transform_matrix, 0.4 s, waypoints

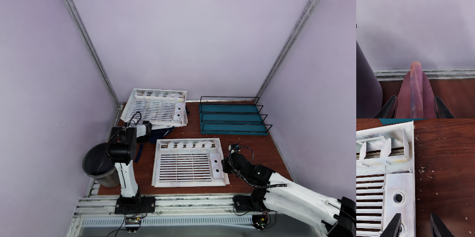R 193 -189 81, 63 12 -77, -2 -98 -18, 36. L 339 441 92, 5 96 -28, 100 -5 0, 43. Camera -116 77 861, 63 0 -78, -1 -100 -1
right matrix: 0.777 -0.024 0.629 0.193 -0.131 -0.984 0.125 -0.189 0.616 -0.179 -0.767 0.081; gripper: 0.036
left matrix: 0.014 0.999 0.047 0.339 0.283 -0.049 0.958 0.441 0.959 0.000 -0.283 0.092; gripper: 0.043

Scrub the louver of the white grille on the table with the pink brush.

right matrix: 0.780 0.000 0.625 0.201 -0.124 -0.980 0.155 -0.178 0.613 -0.198 -0.765 0.043
left matrix: 0.014 0.998 0.056 0.342 0.283 -0.058 0.957 0.457 0.959 0.002 -0.283 0.058; gripper: 0.042
